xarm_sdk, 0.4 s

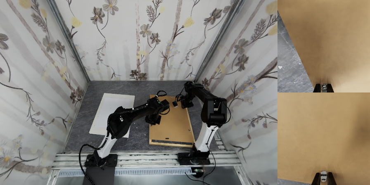R 373 -321 72, -1 1 -100, 98 20 -1, 8. L 223 -39 85, -3 2 -100, -33 -94 -1, 8. Camera -137 74 880, 64 -2 -77, -2 -100 1
right.set_servo_cartesian([372.9, -321.5, 71.6, -179.5, -0.4, 101.4])
right.set_gripper_position(70)
left.set_servo_cartesian([222.7, -38.9, 84.5, -179.6, 1.9, -19.3])
left.set_gripper_position(70)

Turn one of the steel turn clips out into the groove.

right.set_servo_cartesian([370.5, -327.5, 37.2, -176.9, -0.4, 101.0])
right.set_gripper_position(0)
left.set_servo_cartesian([220.9, -44.4, 68.2, -180.5, 1.9, -19.0])
left.set_gripper_position(0)
